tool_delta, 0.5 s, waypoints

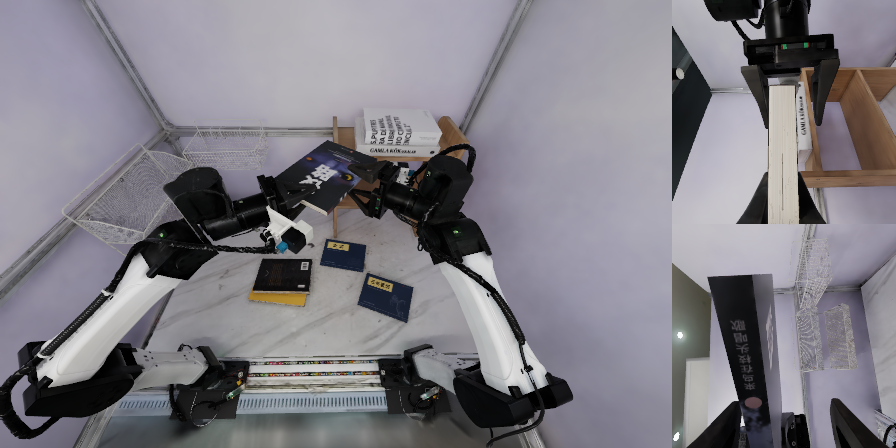R 42 302 375, -82 4 57, 1 100 -6, 61. L -50 289 320, 87 2 48, -2 100 0, 11. Camera 795, 1 77 63, 100 -1 0

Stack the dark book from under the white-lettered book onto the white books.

R495490504503498498499 L500500500500500500489
